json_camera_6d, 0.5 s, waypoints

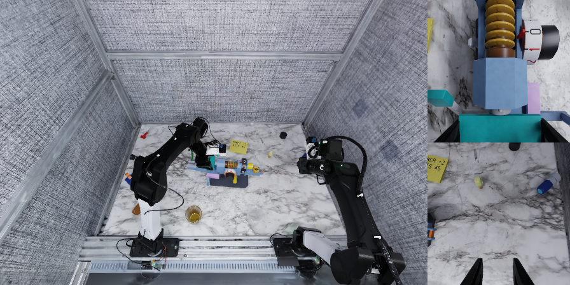R 389 95 776, 1 4 100, 100 1 -1, 29. L -11 93 867, 48 58 66, -9 78 -63, 75. Camera 878, 0 -63 -78
{"right": {"position": [0.389, 0.095, 0.776], "rotation": [0.009, -0.999, 0.042, 1.000, 0.009, -0.014], "gripper": 0.029}, "left": {"position": [-0.011, 0.093, 0.867], "rotation": [0.875, -0.240, -0.419, -0.086, 0.776, -0.625], "gripper": 0.075}}

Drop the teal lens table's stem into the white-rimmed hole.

{"right": {"position": [0.389, 0.095, 0.776], "rotation": [0.009, -0.999, 0.041, 1.000, 0.009, -0.015], "gripper": 0.030}, "left": {"position": [-0.011, 0.103, 0.878], "rotation": [0.873, -0.245, -0.421, -0.086, 0.772, -0.630], "gripper": 0.062}}
